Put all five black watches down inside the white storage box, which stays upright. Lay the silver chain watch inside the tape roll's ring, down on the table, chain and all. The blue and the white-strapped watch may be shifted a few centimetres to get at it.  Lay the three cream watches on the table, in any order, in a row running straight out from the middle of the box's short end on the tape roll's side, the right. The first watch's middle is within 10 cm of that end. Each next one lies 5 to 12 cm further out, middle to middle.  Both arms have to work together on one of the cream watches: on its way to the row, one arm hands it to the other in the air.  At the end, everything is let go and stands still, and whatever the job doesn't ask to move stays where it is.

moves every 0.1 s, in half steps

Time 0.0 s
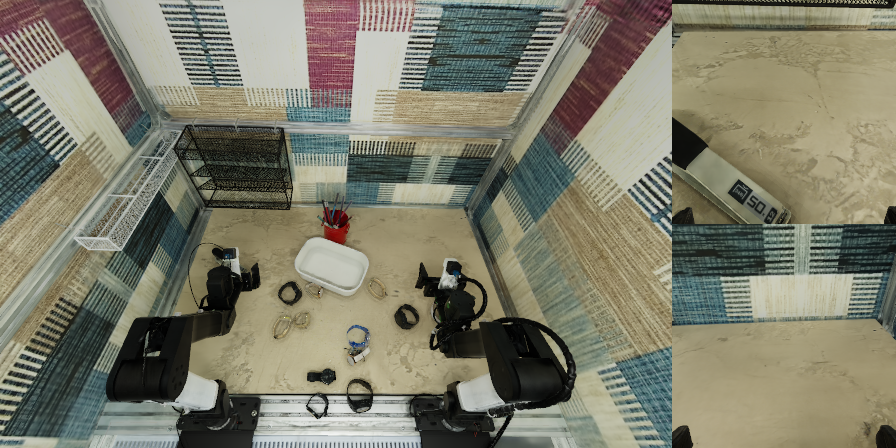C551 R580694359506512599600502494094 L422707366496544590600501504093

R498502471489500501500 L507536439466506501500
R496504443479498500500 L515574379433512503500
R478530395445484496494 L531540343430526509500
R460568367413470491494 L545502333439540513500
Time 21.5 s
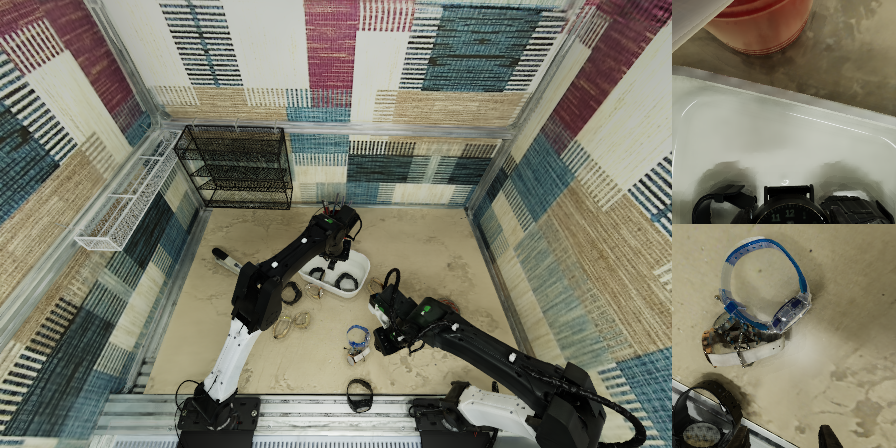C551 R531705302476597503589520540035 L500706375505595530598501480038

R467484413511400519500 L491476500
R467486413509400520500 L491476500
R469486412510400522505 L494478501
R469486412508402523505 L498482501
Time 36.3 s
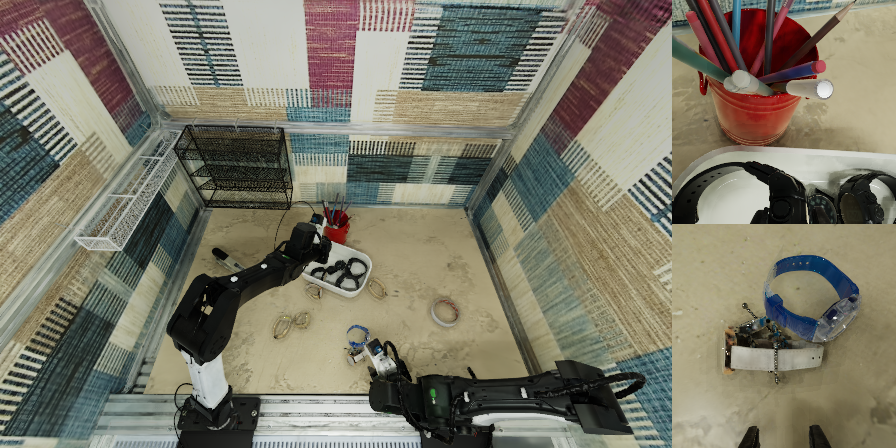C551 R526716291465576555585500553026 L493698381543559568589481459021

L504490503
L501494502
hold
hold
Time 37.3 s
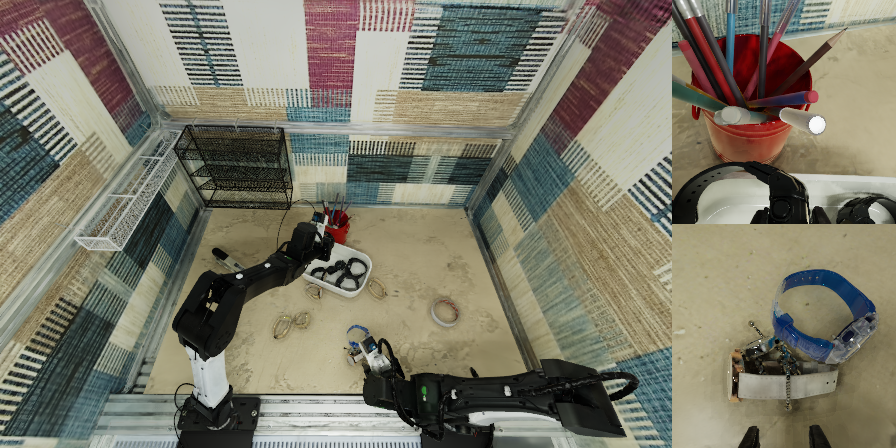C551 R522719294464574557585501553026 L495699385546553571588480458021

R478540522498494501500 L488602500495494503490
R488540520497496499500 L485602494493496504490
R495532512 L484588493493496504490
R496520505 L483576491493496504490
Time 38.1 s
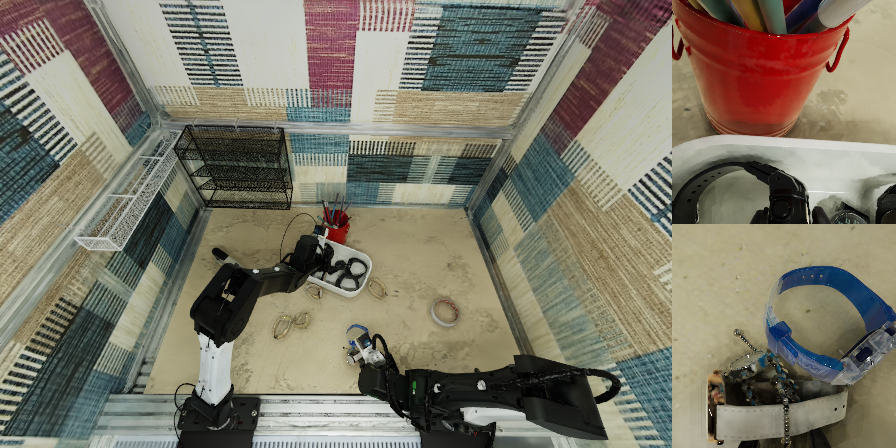C551 R520724298465575556585500553026 L494714384545556570589481458021

R499508498497496499475 L486528492495496503490
R502506499497498499475 L486528492495496503490
R502506499499498498491 L486528492495496503490
R503504498 L490522494495496503490
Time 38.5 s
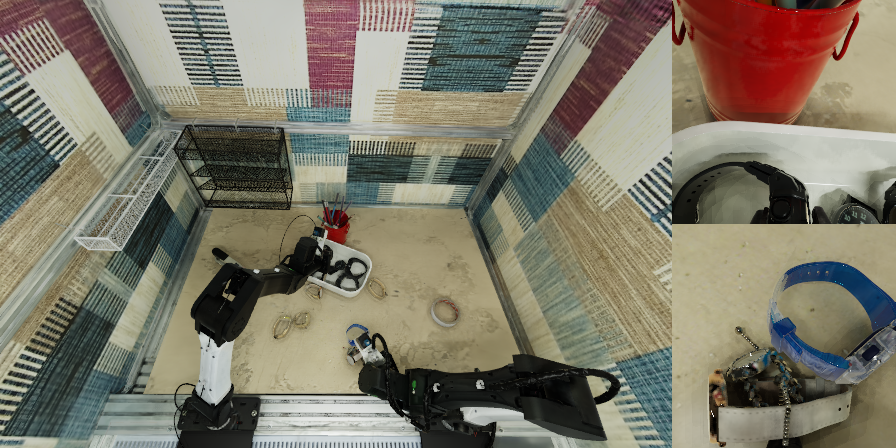C551 R520725297464575555584501554003 L494716384544557570589481459021

L494512497
hold
L497502499498498501514
L499502498498500501511
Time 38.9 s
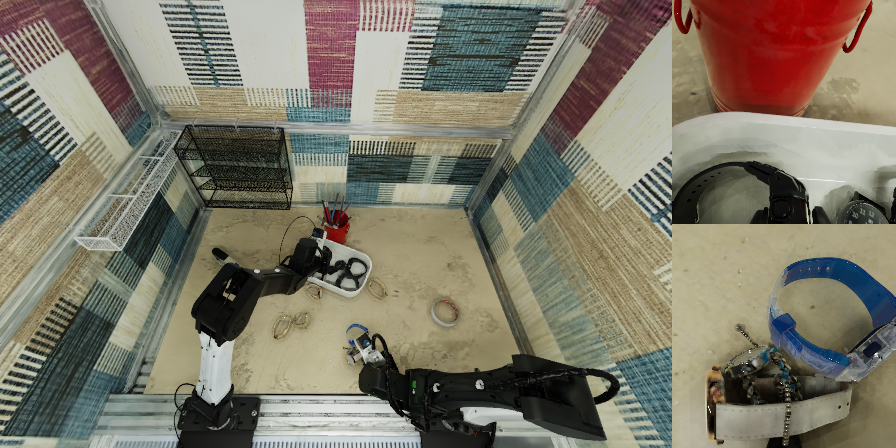C551 R520725297464576555584500554003 L493717384543558570590481460021

L501502497498500501510
hold
hold
hold
L487496484490500506500
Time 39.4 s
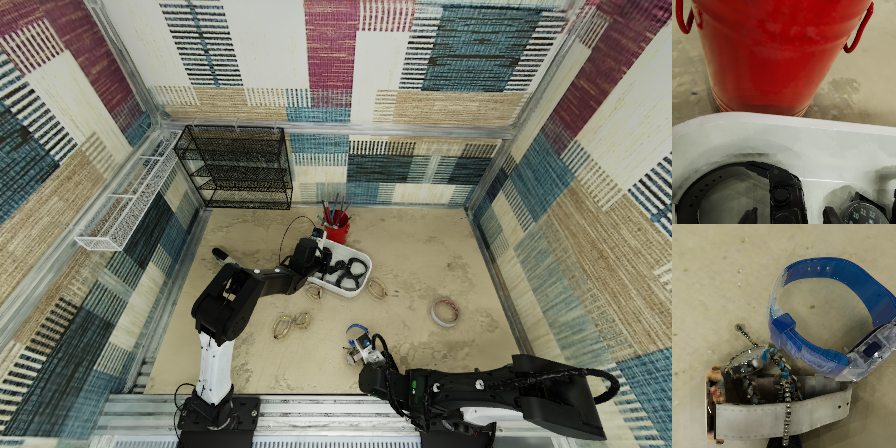C551 R520725297464576555584500554003 L493718383542558569590481461032

L473492472478500510500
L459458454473492513500
L447416447474486510500
L447418408467482514500
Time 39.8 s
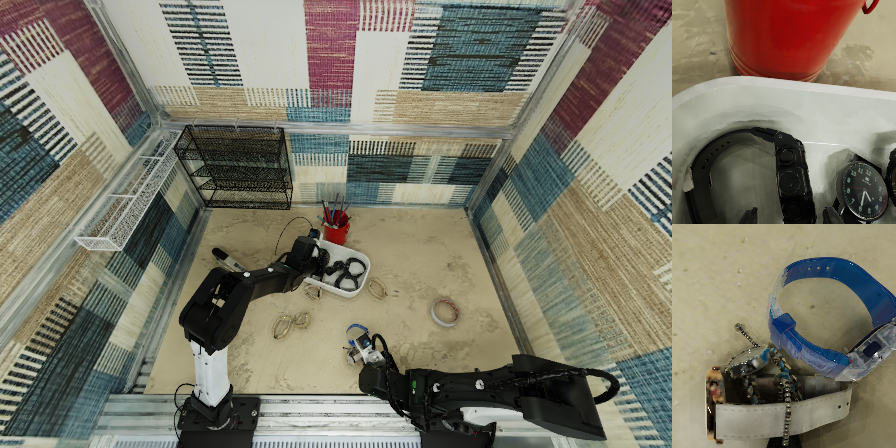C551 R520725297464576555584500554003 L487714377536569563592482467032

L452440373459480516500
L454478343450480521500
L458510317441480526500
L455526308436480529500
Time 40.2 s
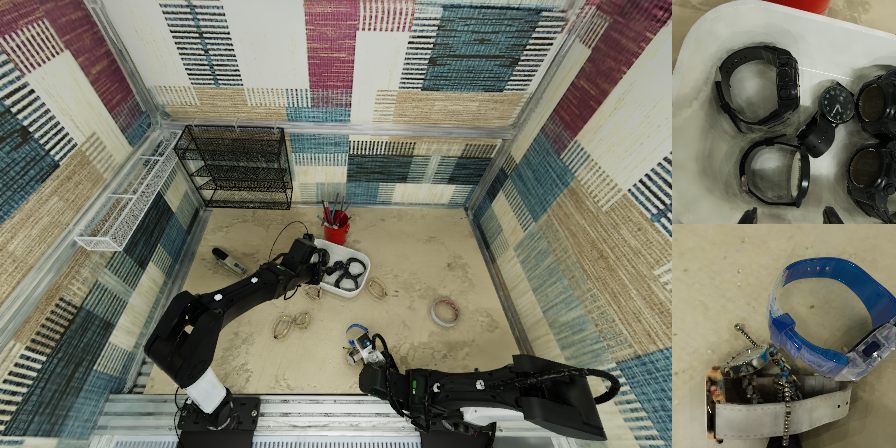C551 R520725297464576555584500554003 L483706357526582550596483478032

L448522312438478528500
L451510326446480526500
L456502335452484525500
L467496367463490520500
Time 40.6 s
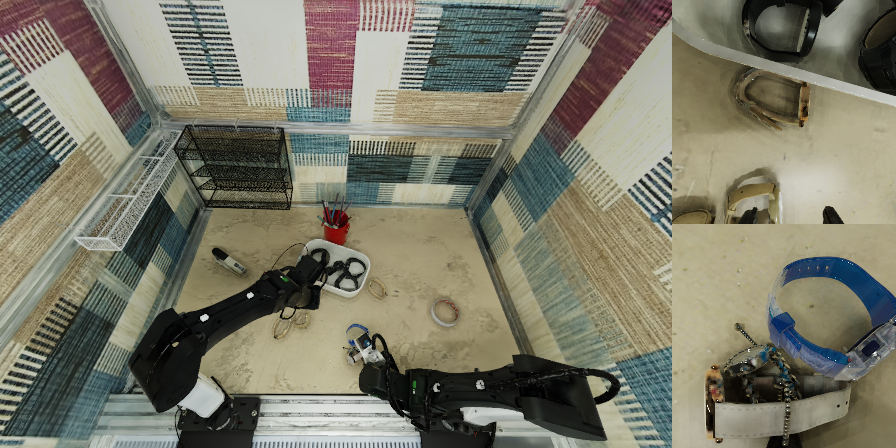C551 R520725297464576555584500554003 L480707334514594530599489488032

L474496396472494516500
L475498434482494512500
L479498459489496509500
L483496473492496507500
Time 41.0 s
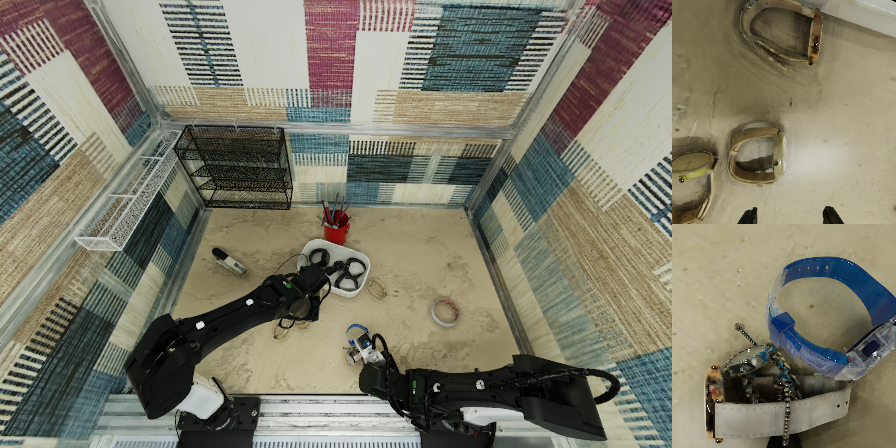C551 R520725297464576555584500554003 L478707326509597522599493491032

L486494478496498505500
L488494482
L490492483
L489494485
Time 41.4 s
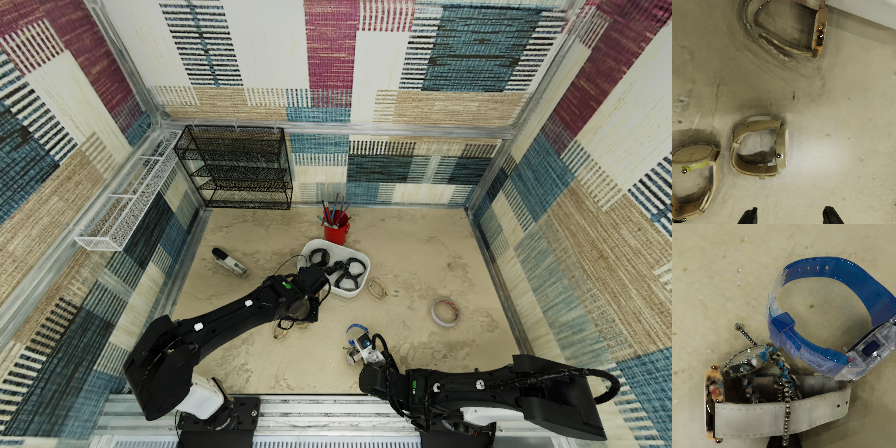C551 R520725297464576555584500554003 L478707324509597521599493492032

L492496490
L493500495
L497502499
hold
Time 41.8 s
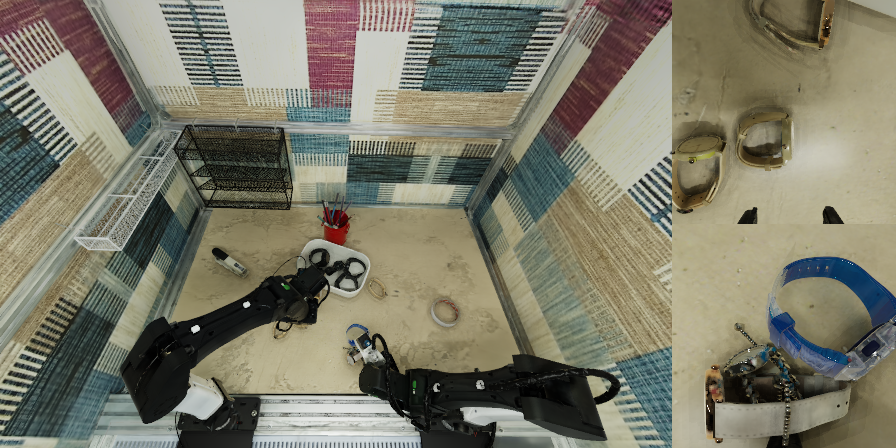C551 R520725297464576555584500554003 L477707323508598521599494492032

hold
hold
R510486497499500494498 L509518520504498495500
R519472494498500488498 L516536537509496491500
R503448501499500489498 L512560539507494492500
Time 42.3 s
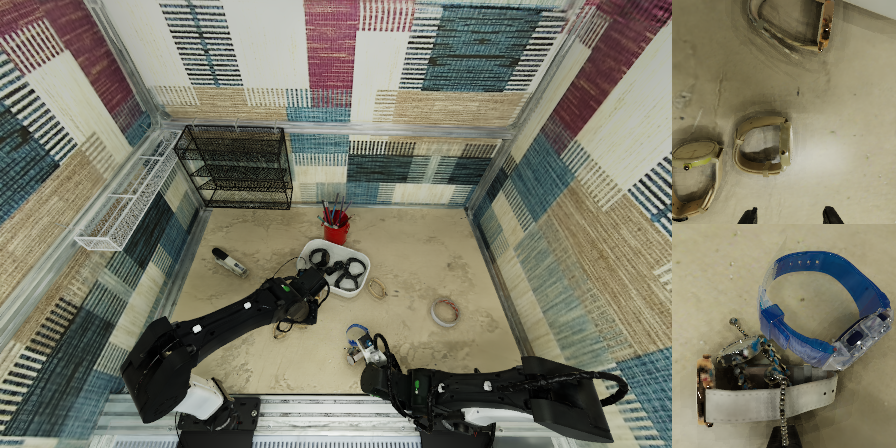C551 R522723297466577555584498554003 L477709324509597522599493492032

R480432509498500492498 L510578538504496495500
R469424515497500490498 L507580533502496499500
R468422516497500486498 L507572528
R480414509495500487498 L506556524502498499500
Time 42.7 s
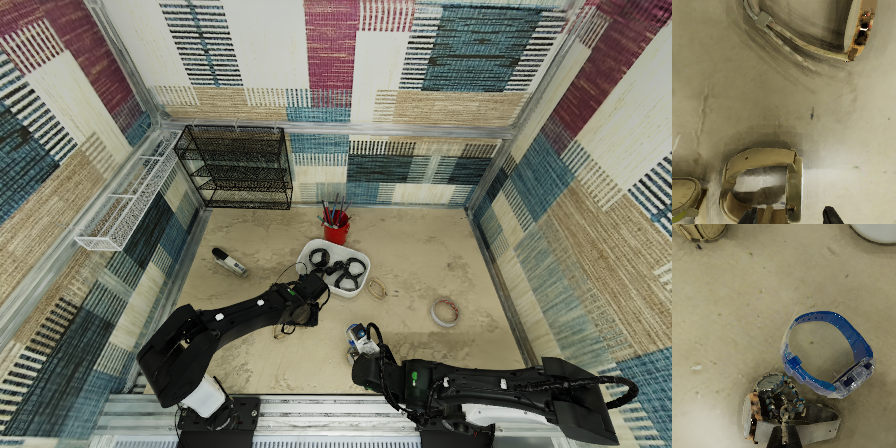C551 R516710299467577555584498554003 L477721326507597521600494494032

R492410502494500490498 L502550520498498501500
R524414505492504493498 L500534516
R546418513487508498499 L498524513
R584448527486516499499 L499514510
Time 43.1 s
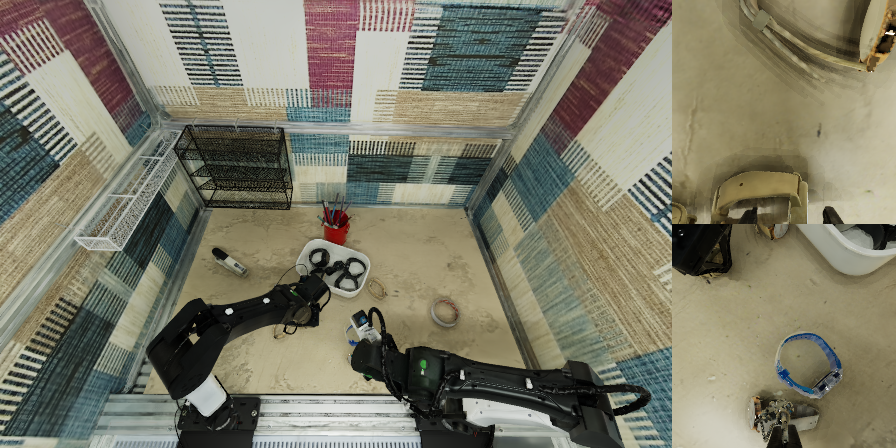C551 R518695302469578555587499550003 L477724327507598521600494495032

R606476535482520496499 L499512510
R621500536481520495499 L498514508
R623512537478518494499 L498512505
R623518537478518494499 L501508502500502500468
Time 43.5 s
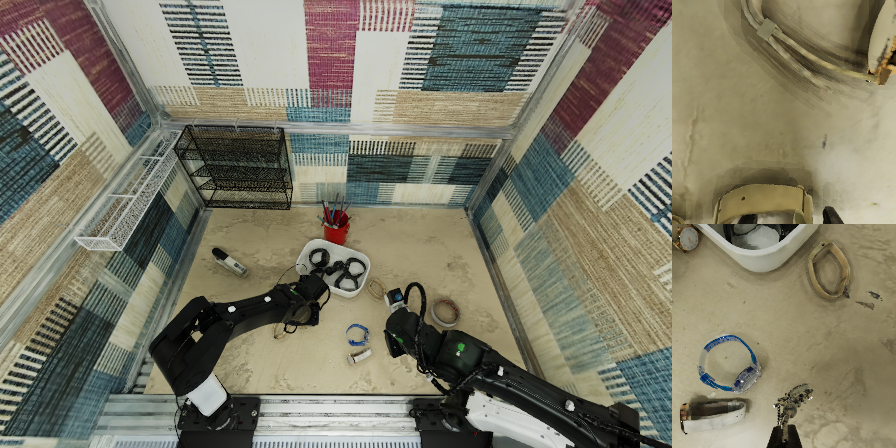C551 R540692312481581555595502531003 L477726328506598521600495495023

R618516540482518496499 L503502501499502498468
R616512543483520498499 L500502500499502498487
R616510548486522499499 L498502497498500501492
R620508550486526499499 L497502495498500501492
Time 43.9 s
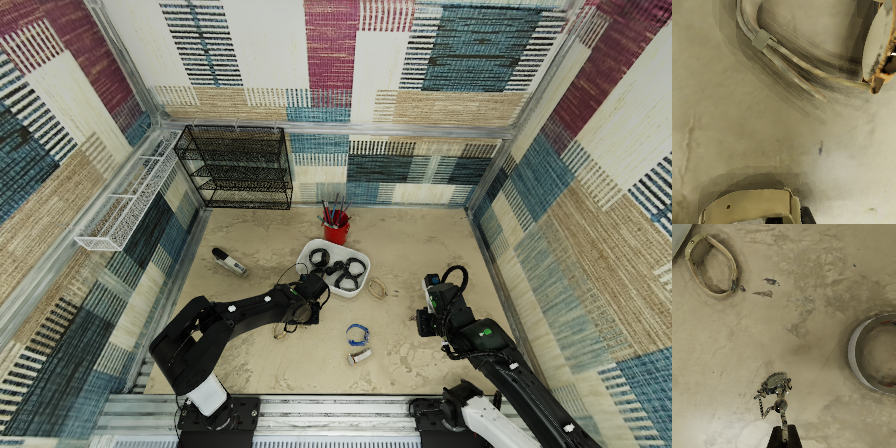C551 R564695320497586551600501505002 L477726329507597522600494495008

R617504554487526501499 L499502494498500501492
R601494554490524503499 L500502496
R590488555495520503499 L500502496
R564484549502512503499
